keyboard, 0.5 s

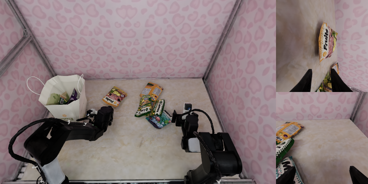R 256 789 500, 7 32 94, 100 -1 -7, 93. L -188 808 532, 4 48 88, 16 -87 47, 36. Camera 880, -1 77 64, 100 1 0

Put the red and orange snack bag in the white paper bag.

L> a7 f14 w8 i1 q2 l3 x1
